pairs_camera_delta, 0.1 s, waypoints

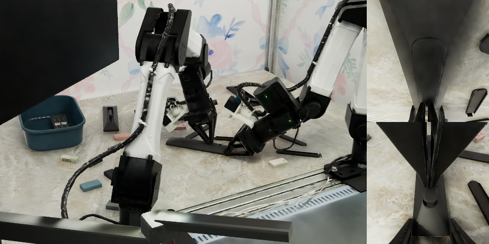R 124 67 1404, -75 45 49, 34 -37 86, 43. L 66 44 1416, 28 92 28, 33 -36 87, 0. Camera 639, 1 -92 -40

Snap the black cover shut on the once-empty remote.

R: position x=+0 y=-2 z=+0 rotation rx=+0.0 ry=+0.1 rz=+0.1 grip=-11 | L: position x=-2 y=-40 z=-18 rotation rx=-0.8 ry=+0.6 rz=-0.5
